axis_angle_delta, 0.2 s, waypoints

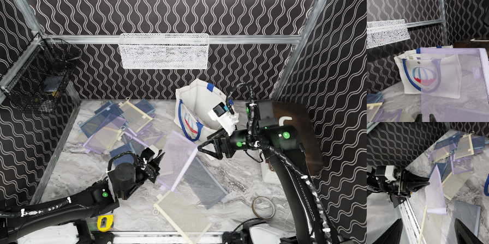R 225 -130 344, 24 82 -52, 76 -50 -42, 70. L 250 25 231, 80 -57 -17, -59 -79 -17, 11. Camera -129 -55 885, 63 0 -78, 0 -100 0

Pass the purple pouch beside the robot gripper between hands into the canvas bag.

right gripper: 7.1
left position: -0.5 -0.5 1.1; rotation: -0.58 -0.80 -0.13 3.5; gripper: 0.0
